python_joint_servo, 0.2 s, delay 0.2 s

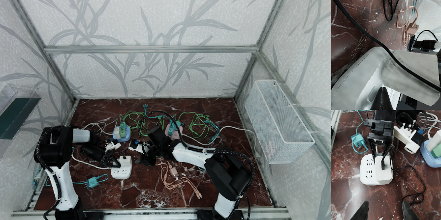R joints 45 99 58 -8 -28 -26, 253 58 111, 7 74 -66, 99 -13 -4, 50. L joints 2 121 62 -65 55 38, 240 173 39, -30 -83 -47, -13 -45 88, 0. Camera -113 -64 902, 64 -1 -77, -1 -100 0
right.servo_j([0.794, 1.731, 1.019, -0.136, -0.490, -0.454])
right.gripper.move(0.050)
left.servo_j([0.038, 2.109, 1.079, -1.142, 0.965, 0.671])
left.gripper.move(0.000)

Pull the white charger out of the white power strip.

right.servo_j([0.807, 1.759, 1.003, -0.060, -0.519, -0.467])
left.servo_j([0.040, 2.127, 1.076, -1.057, 0.838, 0.672])
